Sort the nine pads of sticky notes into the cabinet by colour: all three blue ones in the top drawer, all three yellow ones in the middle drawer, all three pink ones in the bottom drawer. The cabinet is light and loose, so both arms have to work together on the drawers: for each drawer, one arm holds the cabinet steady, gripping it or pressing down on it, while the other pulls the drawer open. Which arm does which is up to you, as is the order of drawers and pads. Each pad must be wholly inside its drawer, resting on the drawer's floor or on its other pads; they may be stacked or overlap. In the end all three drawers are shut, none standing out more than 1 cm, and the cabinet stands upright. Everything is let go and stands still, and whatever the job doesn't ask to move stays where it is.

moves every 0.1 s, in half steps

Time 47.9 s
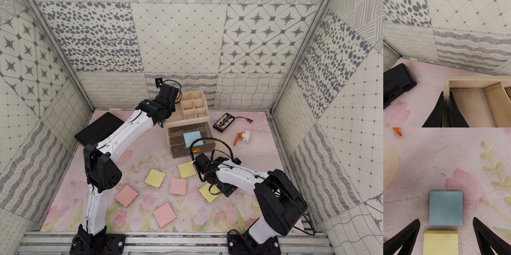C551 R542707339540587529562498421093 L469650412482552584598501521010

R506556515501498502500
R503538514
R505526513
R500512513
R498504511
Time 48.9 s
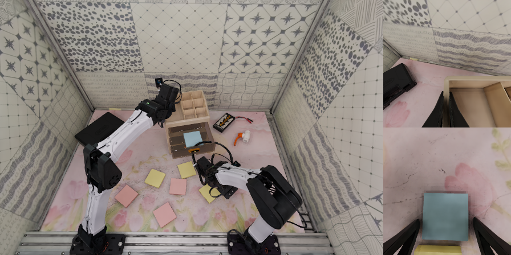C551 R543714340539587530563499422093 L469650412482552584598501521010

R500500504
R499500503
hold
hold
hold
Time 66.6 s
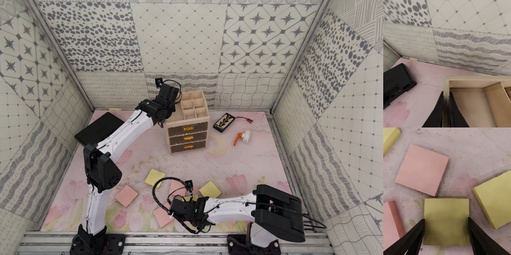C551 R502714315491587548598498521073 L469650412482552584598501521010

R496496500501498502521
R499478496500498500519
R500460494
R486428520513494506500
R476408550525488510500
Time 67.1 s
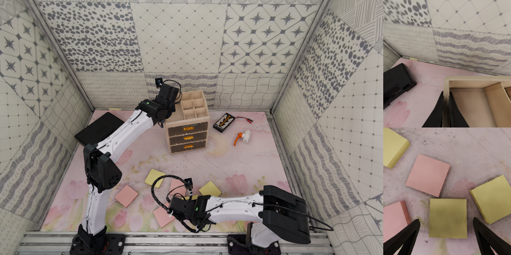C551 R501707316489586550598500522093 L469650412482552584598501521010

R475408597541488512494
R478416634549490511494
R483422658556494513492
R480422662559494514500
R481422659559492516493
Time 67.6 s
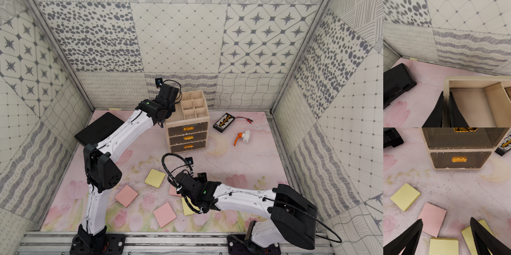C551 R499692341482567572598502522082 L469650412482552584598501521010

R482426656559492514500
R488440650555494509494
R489446645552494508500
R486460627541492508495
R484462615535490508500
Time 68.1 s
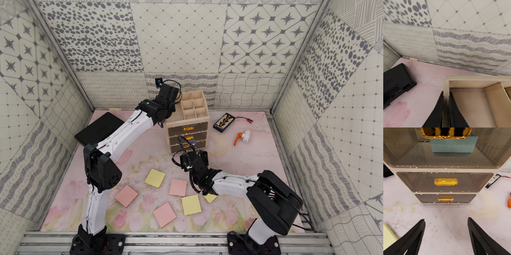C551 R503688367486547587598496518075 L469650412482552584598501521010

R472458596527490509500
R466458581521490511500
R467466560514490510500
R473476547512490508500
R479484529507490506500
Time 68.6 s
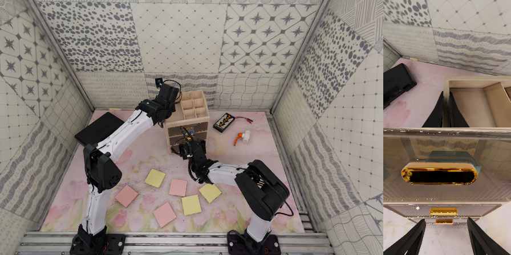C551 R501684381485539591598496518073 L469650412482552584598501521010

R484488519507492506500
R483488511507492506500
R484490508505492507500
R484490508505492507500
R484490508504492505500
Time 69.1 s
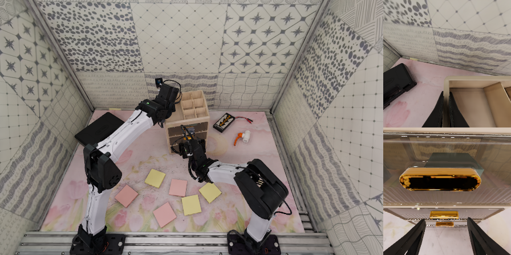C551 R500684382484538591598497519073 L469650412482552584598501521010

R488492509504494505500
R492492507503496503500
R495494504
R498496501
hold
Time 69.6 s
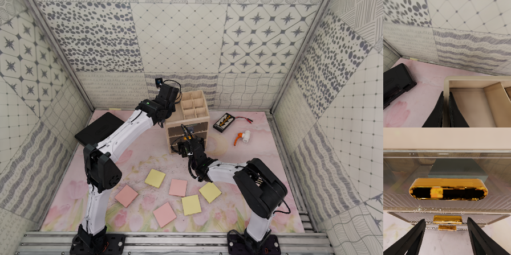C551 R499683383480536591598499522073 L469650412482552584598501521010

hold
hold
R502502499500500500460
R502502499500500500460
R502502499500500500460
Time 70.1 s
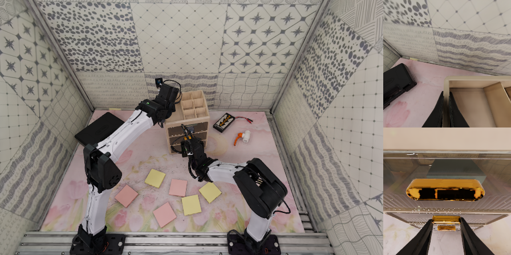C551 R499683384481536591598498521048 L469650412482552584598501521010

R499502498500500500460
R499502498500500500460
R499502498500500500460
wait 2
R505502479
R510502458
R527504424500504500490
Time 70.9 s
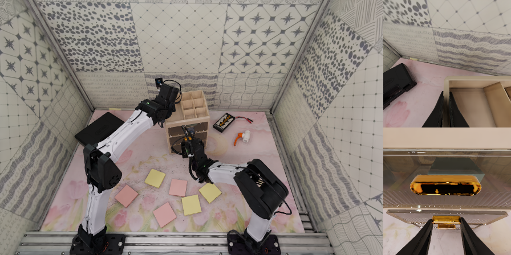C551 R499683383481535592598498521049 L469650412482552584598501521010

R538506398497508499490
R538506385497506499490
R536506386497506499490
R531506405
R526504422497504499490
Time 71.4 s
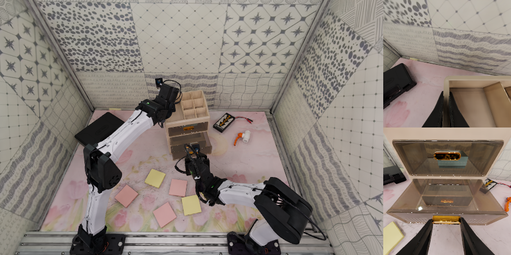C551 R504683361481535592598498521049 L469650412482552584598501521010

R517504444
R514502452497500499490
R510502469
R507502478
R506502487
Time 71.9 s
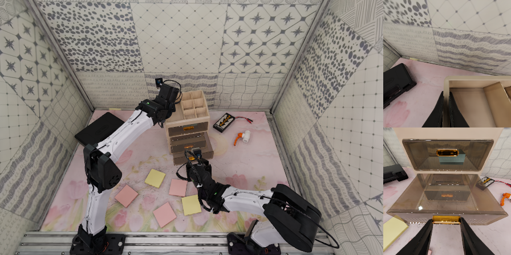C551 R505683355481535592598498521049 L469650412482552584598501521010

R506502487
R506502487
R506502487
R505502490
R502502495
hold
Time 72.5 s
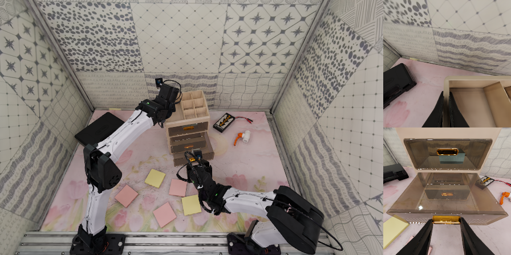C551 R506683354480535592598498521049 L469650412482552584598501521010

hold
hold
R502502499500502500540
R502502499500502500540
R504500483499502498539
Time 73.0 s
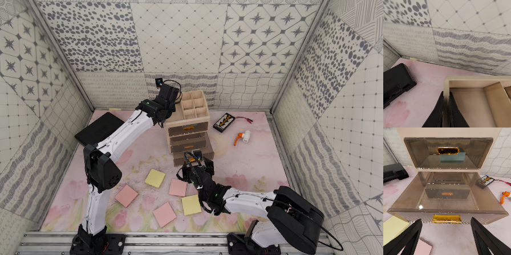C551 R506683353480536591598499522086 L469650412482552584598501521010

R510498469499502498508
R523514442490508497500
R536534426483516496500
R539562400474520493500
R543584381466522489500
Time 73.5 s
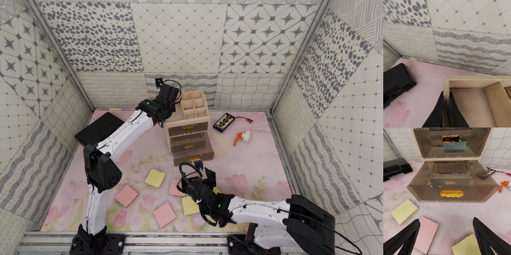C551 R506686338479544588598502522093 L469650412482552584598501521010

R532588370464518490500
R526580371466516489500
R511560381473512491500
R498548392478510491500
R501534423486510492500
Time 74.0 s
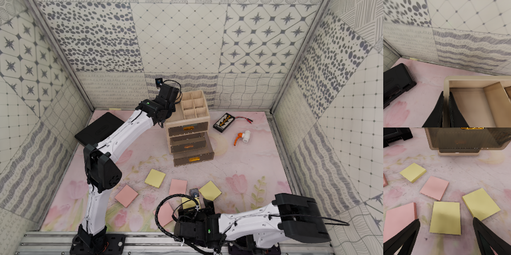C551 R504700312480562576597501525093 L469650412482552584598501521010

R504524447493508492500
R509512478498508494500
R508504493500508496500
R507500502500506496500
R503498503500504496500
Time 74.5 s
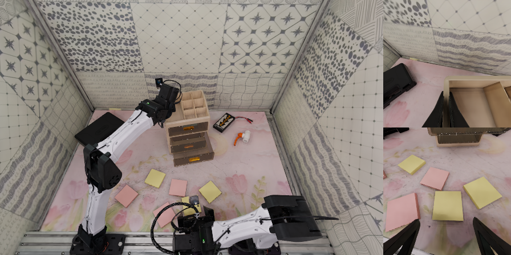C551 R504703306483565574598501521093 L469650412482552584598501521010

R501498504502502495500
R499498503502500495500
hold
hold
hold
